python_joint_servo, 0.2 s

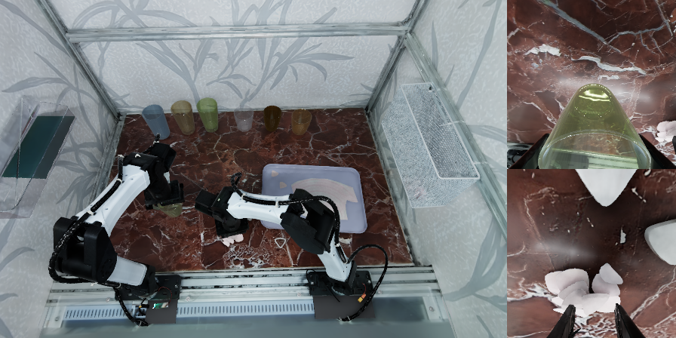R joints 64 118 86 -58 0 52, 171 35 35, -1 -1 -100, 20 -98 1, 36. L joints -14 85 66 -71 0 -27, 241 241 122, -1 0 -100, 21 -98 0, 72. Camera -132 -36 963, 51 0 -86, -2 -100 -1
right.servo_j([1.111, 2.055, 1.498, -1.019, 0.002, 0.905])
right.gripper.move(0.036)
left.servo_j([-0.252, 1.486, 1.155, -1.232, -0.002, -0.468])
left.gripper.move(0.072)

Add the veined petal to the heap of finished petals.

right.servo_j([1.107, 2.042, 1.519, -1.054, 0.002, 0.903])
right.gripper.move(0.037)
left.gripper.move(0.052)
